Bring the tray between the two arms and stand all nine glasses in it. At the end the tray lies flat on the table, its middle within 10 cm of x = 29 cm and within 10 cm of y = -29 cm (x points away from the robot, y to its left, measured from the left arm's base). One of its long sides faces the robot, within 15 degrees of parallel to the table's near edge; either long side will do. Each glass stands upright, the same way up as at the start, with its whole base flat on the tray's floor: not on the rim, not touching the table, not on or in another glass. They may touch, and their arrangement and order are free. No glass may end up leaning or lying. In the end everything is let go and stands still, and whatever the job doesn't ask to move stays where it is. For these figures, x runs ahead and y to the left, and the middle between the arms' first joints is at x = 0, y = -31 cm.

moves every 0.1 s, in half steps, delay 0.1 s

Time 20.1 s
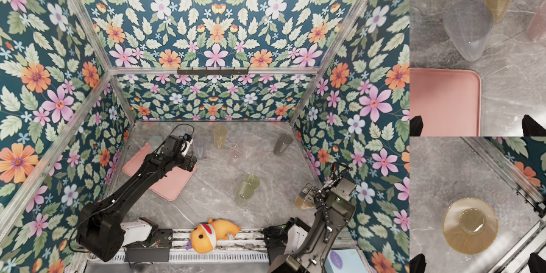C552 R622687312533587537574501433093 L481678357531576557588500452092

L554498448496522501500
L550498449498520501500
L555496450498520501500
L565494444500524500500
L555494450500520500500
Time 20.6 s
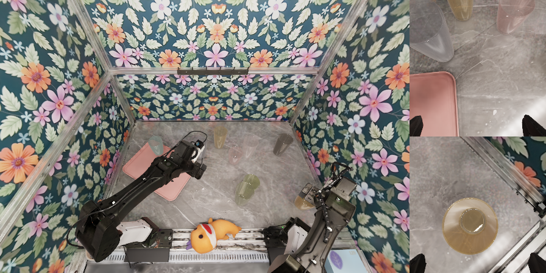C552 R622687312533587537574501433093 L495678348540577550579499438092

L552494455500520500500
L557494455500520500500
L572492450500524500500
L559490461500520500500
L560482465501518497500
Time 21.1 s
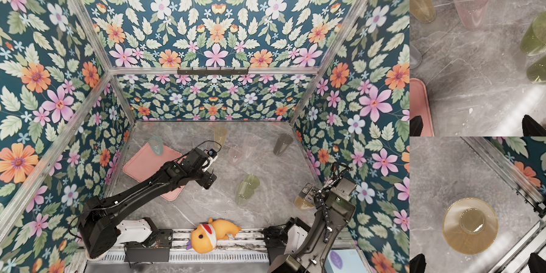C552 R622687312533587537574501433093 L507680338546578542568499427092

L565478463503520497500
L578478456503524497500
L565480463503520497500
L562480466502520495500
L566478465502522495500
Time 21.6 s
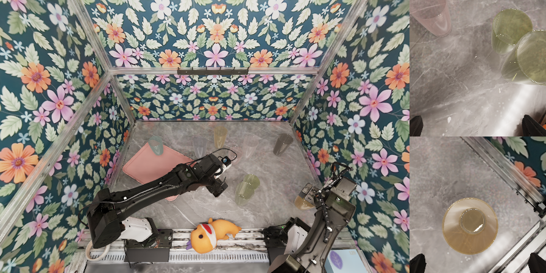C552 R622687312533587537574501433093 L519679331551579535558500418092

L576478457502524495500
L569478461502522495500
L559480467502520495500
L548480473502516495500
L544480474502516495500
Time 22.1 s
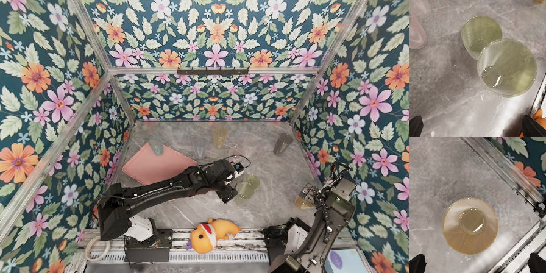C552 R622687312533587537574501433093 L530679324554579529548499412092

L538480476502516495500
L533480480502514495500
L530480481502512495500
L530480481502512495500
L530480481502512495500
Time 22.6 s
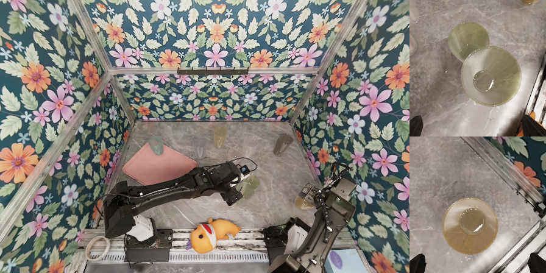C552 R622687312533587537574501433093 L534679322556579527544500410092

L530480483502512495500
L530480481502512495500
L524482483502512495500
L519482487502510495500
L514482491502508495500
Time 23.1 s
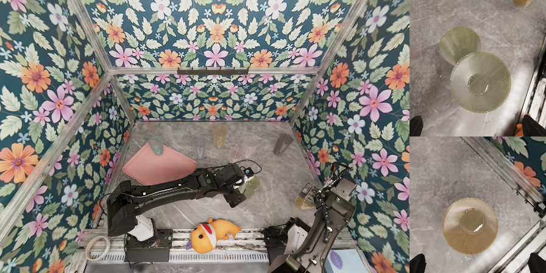C552 R622687312533587537574501433093 L537679320557578526541500409092

L514482491501508496500
L514482491501508496500
L514484491501508496500
L509486490501506496500
L506494492
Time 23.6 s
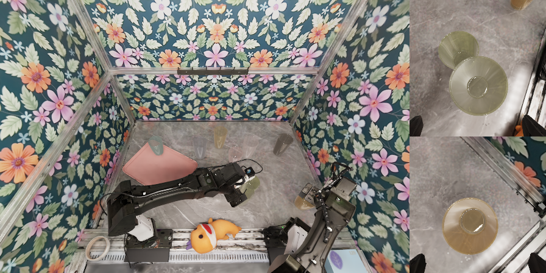C552 R622687312533587537574501433093 L538677320558577525539500408092

L502496495
L501496497
hold
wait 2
L505514502
L513532506
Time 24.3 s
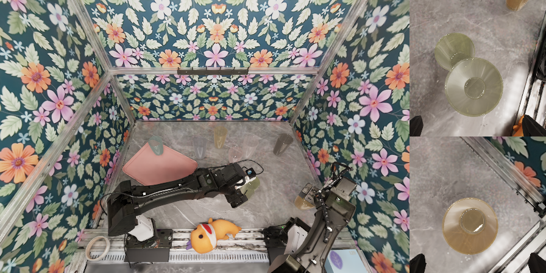C552 R622687312533587537574501433093 L539677319559577524538500407092

L517550507
L517572507
L519580506498500507500
L524572509
L530558513
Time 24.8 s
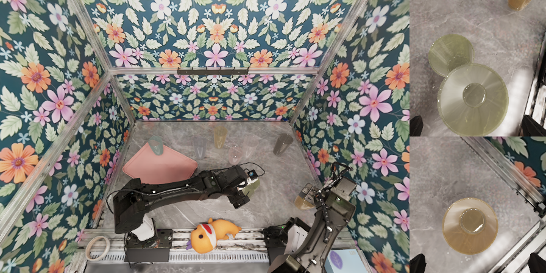C552 R622687312533587537574501433093 L544685321560576524538500407092

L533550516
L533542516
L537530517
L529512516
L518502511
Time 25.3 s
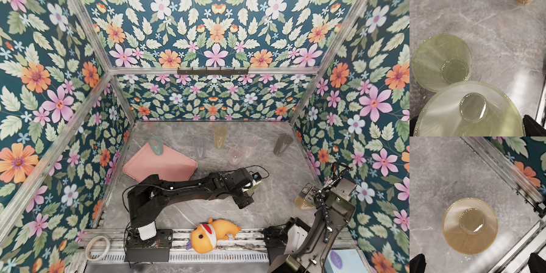C552 R622687312533587537574501433093 L550692323559577524537500407092

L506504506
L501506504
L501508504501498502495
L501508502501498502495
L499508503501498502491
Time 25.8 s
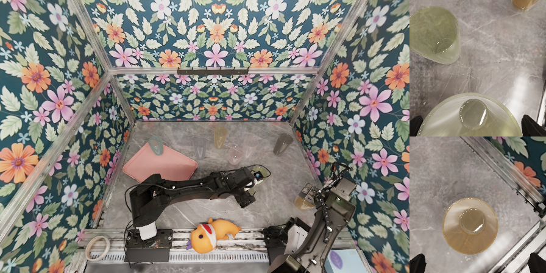C552 R622687312533587537574501433093 L551692323560577524537500407089

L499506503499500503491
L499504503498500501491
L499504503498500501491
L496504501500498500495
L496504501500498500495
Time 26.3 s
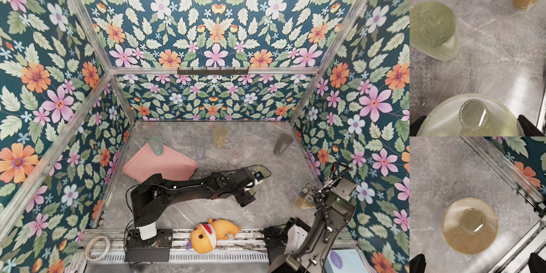C552 R622687312533587537574501433093 L551692323560577524537500407082

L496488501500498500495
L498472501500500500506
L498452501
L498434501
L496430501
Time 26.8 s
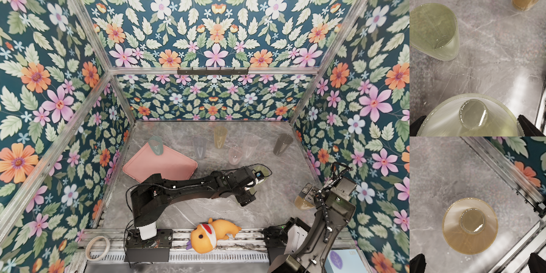C552 R622687312533587537574501433093 L552689324559577524537500407083

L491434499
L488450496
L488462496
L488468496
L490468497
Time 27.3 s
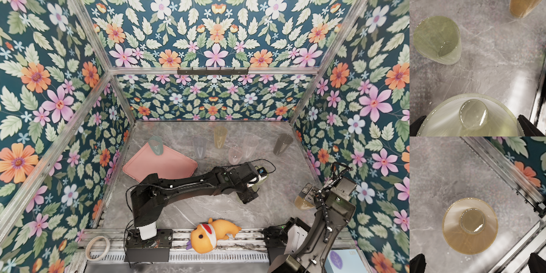C552 R622687312533587537574501433093 L552685324558578523537500407083

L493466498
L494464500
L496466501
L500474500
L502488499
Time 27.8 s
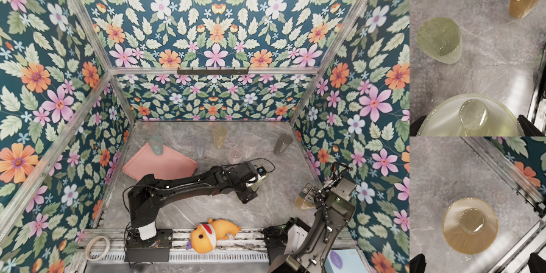C552 R622687312533587537574501433093 L551680323559577524538500407083

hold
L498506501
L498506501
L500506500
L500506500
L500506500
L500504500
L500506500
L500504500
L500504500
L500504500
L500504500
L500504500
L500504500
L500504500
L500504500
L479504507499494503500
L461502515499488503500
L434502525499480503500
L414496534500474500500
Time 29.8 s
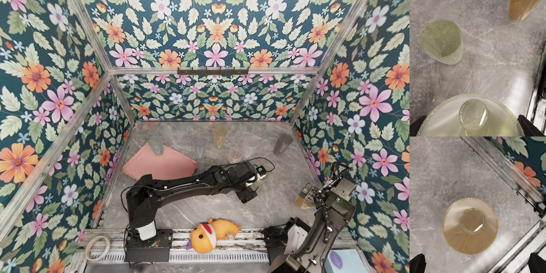C552 R622687312533587537574501433093 L548681324558578524539500408083

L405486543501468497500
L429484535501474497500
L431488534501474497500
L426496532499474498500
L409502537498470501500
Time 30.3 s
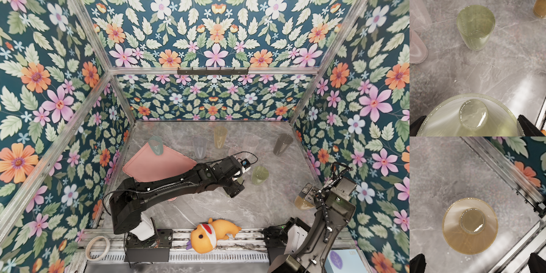C552 R622687312533587537574501433093 L533680330554577533552500415083

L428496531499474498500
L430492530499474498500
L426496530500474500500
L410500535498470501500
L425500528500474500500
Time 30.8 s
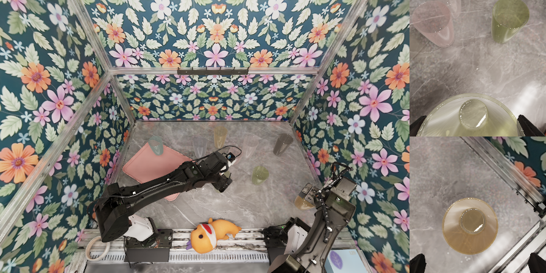C552 R622687312533587537574501433093 L519678338549577542565499424083

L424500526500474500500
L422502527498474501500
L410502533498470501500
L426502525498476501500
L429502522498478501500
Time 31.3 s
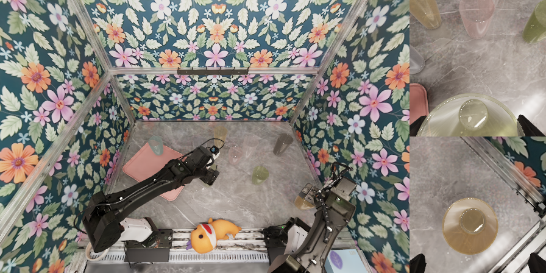C552 R622687312533587537574501433093 L504677344542576550577499436083

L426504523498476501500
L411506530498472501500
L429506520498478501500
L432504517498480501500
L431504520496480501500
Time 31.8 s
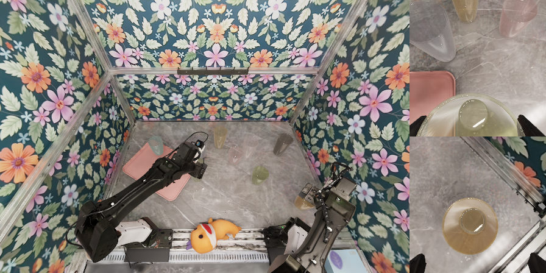C552 R622687312533587537574501433093 L491677350534576555586499449083

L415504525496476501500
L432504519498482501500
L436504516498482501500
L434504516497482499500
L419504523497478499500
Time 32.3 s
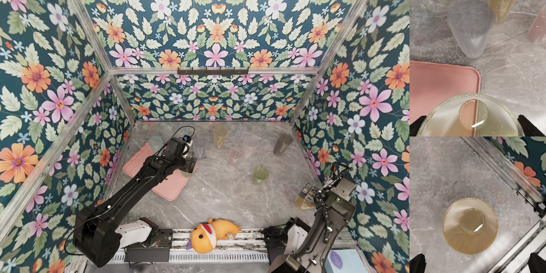C552 R622687312533587537574501433093 L477676357525576560593499463083

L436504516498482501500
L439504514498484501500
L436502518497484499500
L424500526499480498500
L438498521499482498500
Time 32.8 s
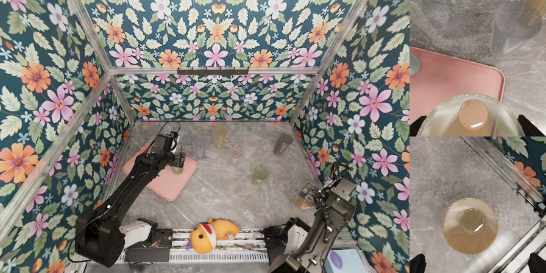C552 R622687312533587537574501433093 L461676362514577563598500479083

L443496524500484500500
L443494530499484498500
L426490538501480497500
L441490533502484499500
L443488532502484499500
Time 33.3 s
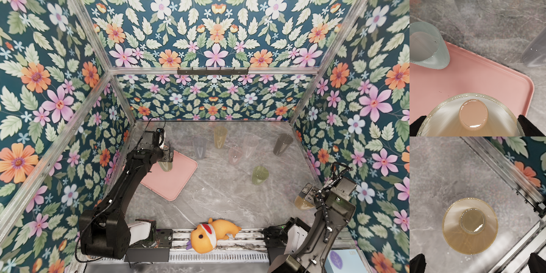C552 R622687312533587537574501433093 L446677367504578562600500494083

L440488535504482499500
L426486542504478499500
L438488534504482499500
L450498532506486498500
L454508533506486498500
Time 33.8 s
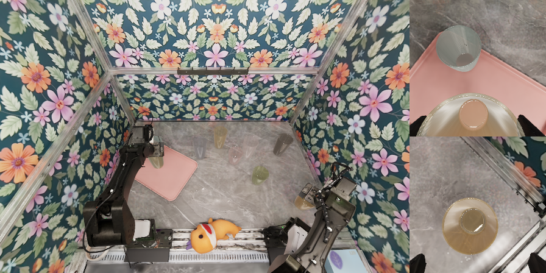C552 R622687312533587537574501433093 L434677371496579561600500506083

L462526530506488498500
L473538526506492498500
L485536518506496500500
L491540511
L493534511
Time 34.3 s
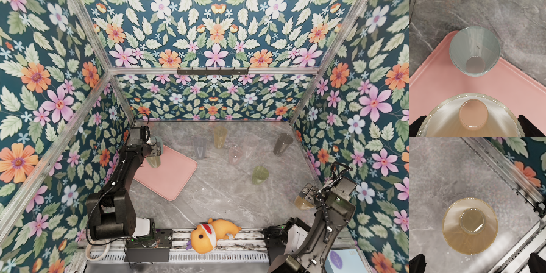C552 R622687312533587537574501433093 L430684374493579562599500511083

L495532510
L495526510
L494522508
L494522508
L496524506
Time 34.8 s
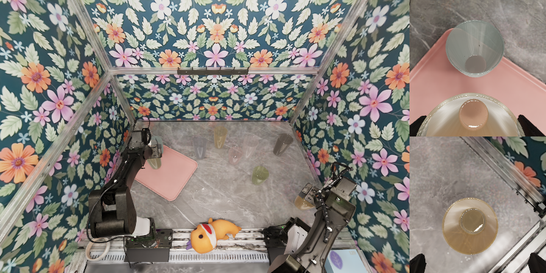C552 R622687312533587537574501433093 L430688375493578563599500511083

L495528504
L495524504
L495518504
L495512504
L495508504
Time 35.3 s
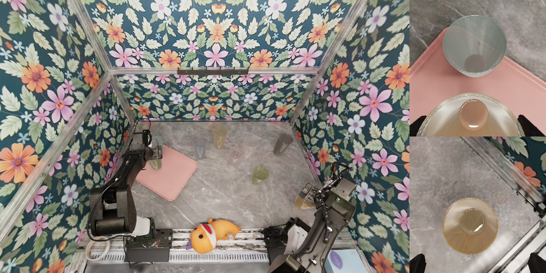C552 R622687312533587537574501433093 L430690375493578563599500511083

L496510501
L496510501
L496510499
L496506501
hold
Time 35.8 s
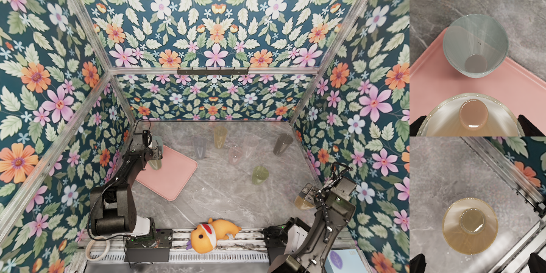C552 R622687312533587537574501433093 L429692375493577563599500511083

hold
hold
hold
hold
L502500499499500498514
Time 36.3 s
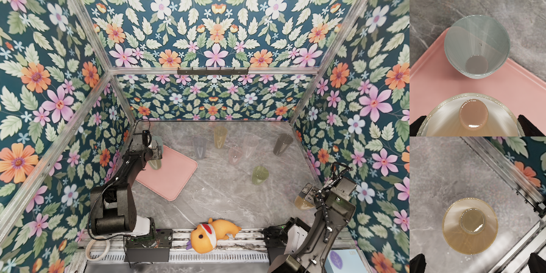C552 R622687312533587537574501433093 L429691376493577563599500511083

L499500498499500498511
L499500498499500498508
hold
L503502497
L504502499
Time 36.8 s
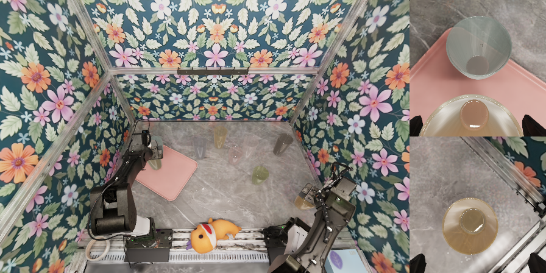C552 R622687312533587537574501433093 L429691376493577564599499512093

L504484486
L506466475
L508428449
L510390429
L522396429499504503500
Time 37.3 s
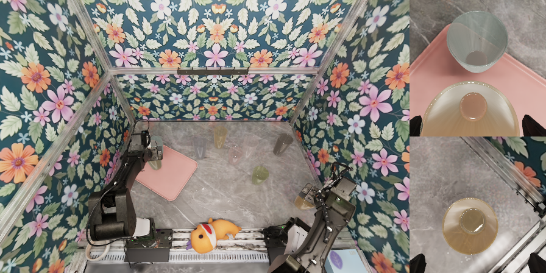C552 R622687312533587537574501433093 L429685370493577563599499512093

L532426432492510503500
L547490440480516503500
L558530446470522504500
L563540455470524506495
L560540460475526508495
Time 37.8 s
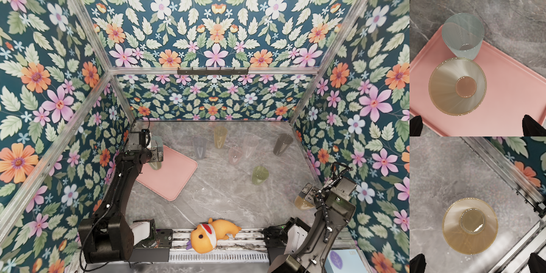C552 R622687312533587537574501433093 L438677362499580560600499503091

L558544465475526508491
L555548464476524510491
L555554462474524511491
L554556460474524511491
L550554462474524511491
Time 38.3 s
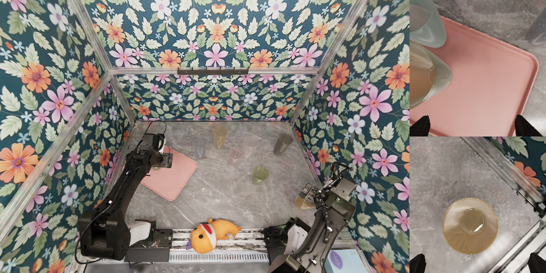C552 R622687312533587537574501433093 L451684358507587549599500486075

L550552462474524511491
L550552462475524513491
L550550462475524513491
L548550462475524513491
L546546461477524512491
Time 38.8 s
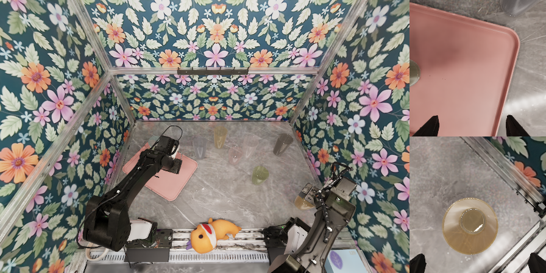C552 R622687312533587537574501433093 L464693353511593536595500470059

L528532471482516510491
L525524474486516509491
L524522477486514509491
L528522476486516507492
L524518479487514506495
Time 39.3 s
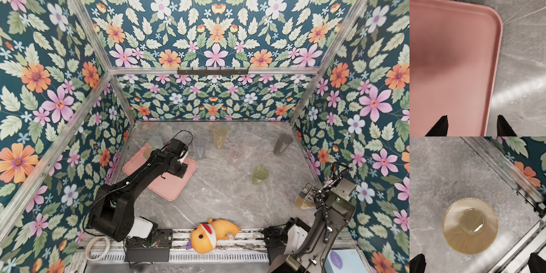C552 R622687312533587537574501433093 L470699349511596526592500460043

L518510483491512505500
L514504487493510504500
L516504486493510504500
L517504488491510505500
L519504487491512505500
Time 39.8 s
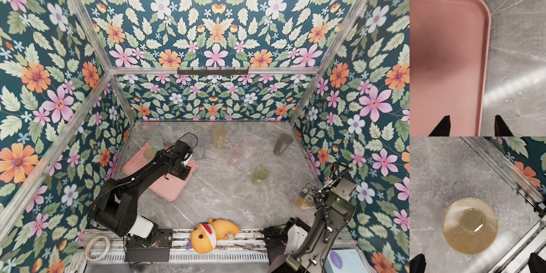C552 R622687312533587537574501433093 L473702348511597522590500457041

L517504488491512505500
L512502485493510504500
L506500487495508504500
L502498489495506504500
L502498489495506504500
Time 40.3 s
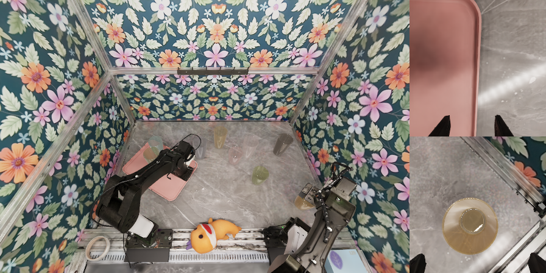C552 R622687312533587537574501433093 L475703347511597520589500454041

L502498489495506504500
L502498489495506504500
L501498491
L500498494
hold
hold
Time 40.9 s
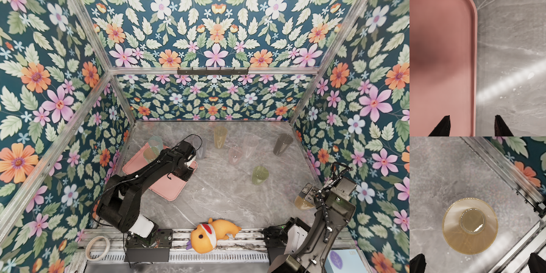C552 R622687312533587537574501433093 L476702346510598518588500452041

hold
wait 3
L499520503
L501540504
L501562504
L498578501502500499500
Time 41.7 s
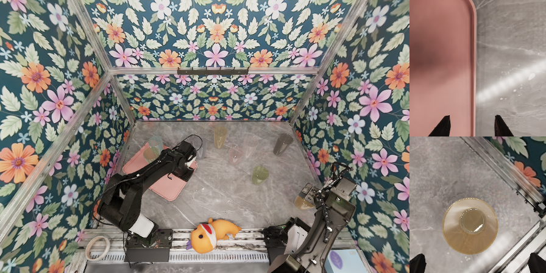C552 R622687312533587537574501433093 L476706346510598517588500452041

L498574501
L502564506506500498500
L504554511508500497500
L503548509508500497500
L500538506506500498500
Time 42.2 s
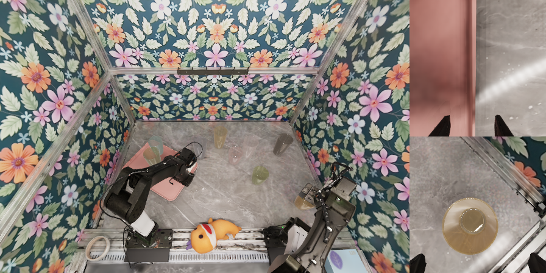C552 R622687312533587537574501433093 L476718346509598517587500451041

L499524504
L499514503
L497510499
L494510496
L494512494500498500460
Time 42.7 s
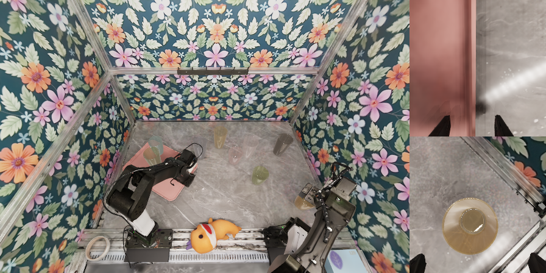C552 R622687312533587537574501433093 L476720347511598519587500451041

L494512494500498500460
L494510494500498500483
L494508496
L494508496
L494508496
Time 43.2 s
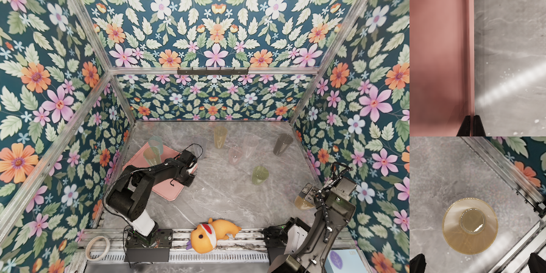C552 R622687312533587537574501433093 L476720347511598519587500451004

L496496495
L496484495
L494474496
L494464494
L497464497
L497466499
L499472504
L500474506
L498474507
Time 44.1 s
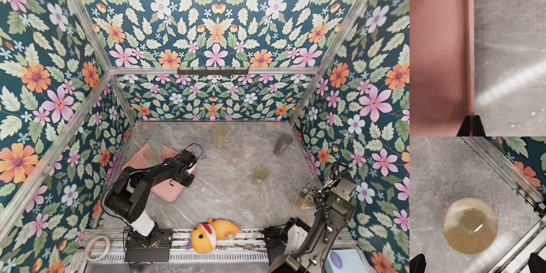C552 R622687312533587537574501433093 L476719345511598518587499450004

L500474506
L498476507
L500482506
L498490507
L499498504
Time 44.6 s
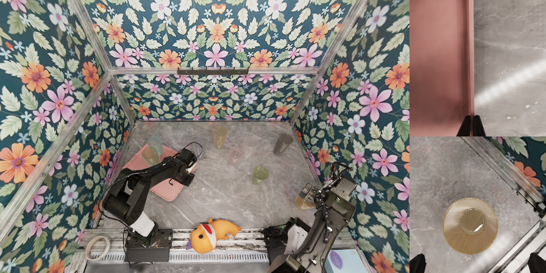C552 R622687312533587537574501433093 L476716345511598517587499451004

L498500505
L499500504
L499500504
L499500504
L499500504
L499500504
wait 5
L517500494501496502498
L533500486500492500498
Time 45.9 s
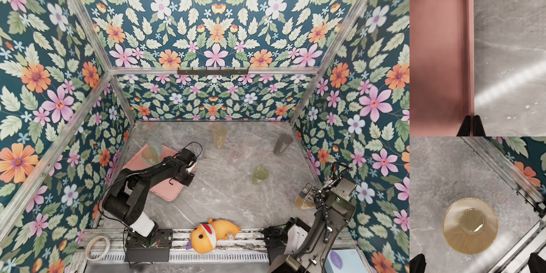C552 R622687312533587537574501433093 L476716345511598518588499452004

L559500475500484500498
L576502470499480498498
L584504467497474499498
L559508475497476499498
L557508481496472499498
